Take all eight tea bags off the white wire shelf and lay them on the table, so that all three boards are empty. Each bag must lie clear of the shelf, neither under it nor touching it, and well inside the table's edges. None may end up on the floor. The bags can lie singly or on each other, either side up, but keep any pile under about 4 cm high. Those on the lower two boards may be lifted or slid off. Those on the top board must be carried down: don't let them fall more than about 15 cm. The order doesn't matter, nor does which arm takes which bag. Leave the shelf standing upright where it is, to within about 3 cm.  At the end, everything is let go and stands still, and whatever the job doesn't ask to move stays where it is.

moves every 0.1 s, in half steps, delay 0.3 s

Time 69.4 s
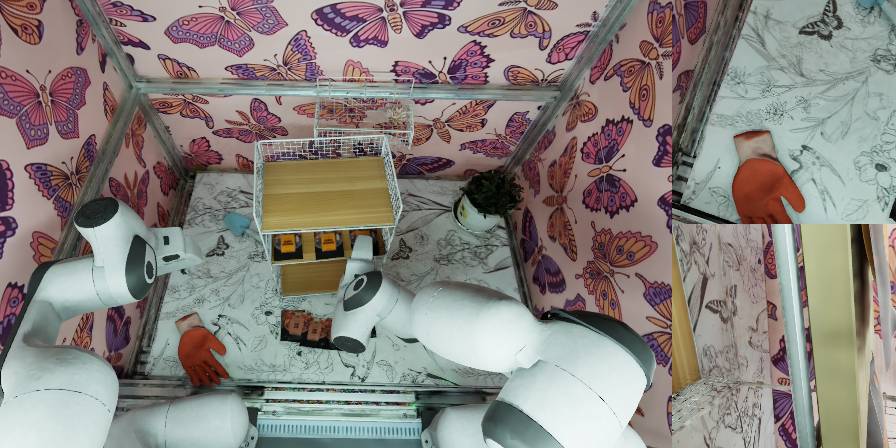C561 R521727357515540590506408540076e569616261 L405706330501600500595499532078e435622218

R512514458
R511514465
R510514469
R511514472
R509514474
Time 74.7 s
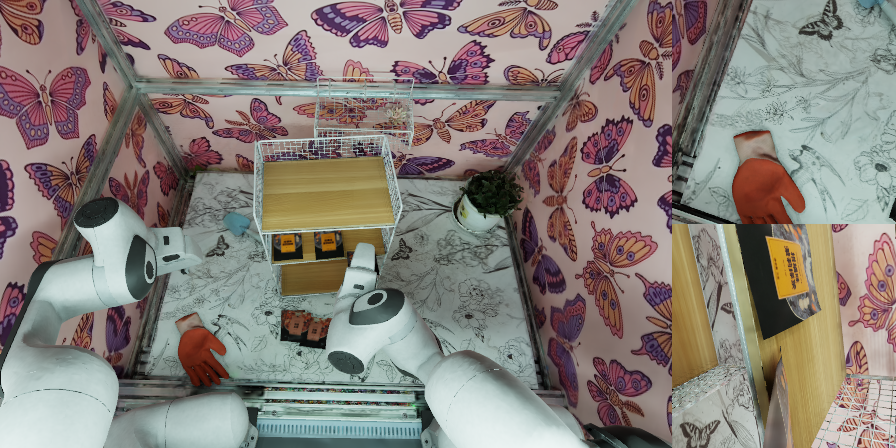C561 R519713339517550585509413549003e571618229 L405706330501600500595499532078e435622218

R494700458444514513498
R485710474447514513498
R476710485456512512498
R474680496468510510498
R476654503479508509498
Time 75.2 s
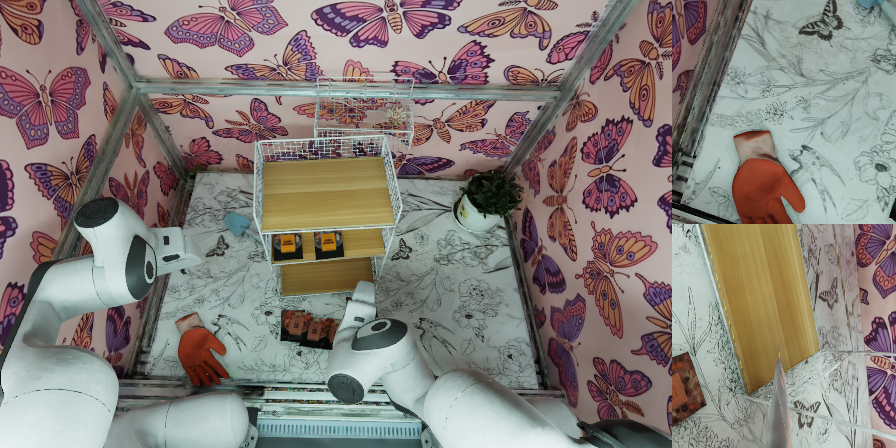C561 R520736320517570569515429569003e573618235 L405706330501600500595499532078e435622218

R479602506489504507498
R485556508496502505498
R492520512
R498496514507498504498
R503490515510496503498
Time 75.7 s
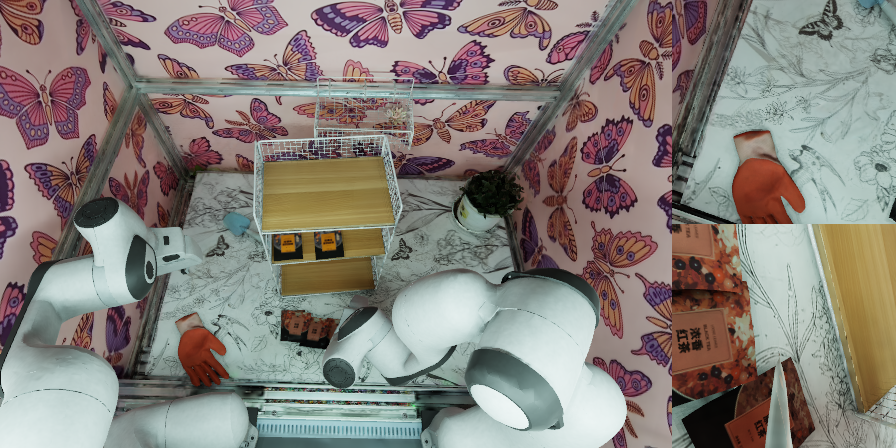C561 R517765317518583553522444580003e566621278 L405706330501600500595499532078e435622218

R505490512510496503498
R508492509509498502498
R509492508507498501498
R509494502
R508496499
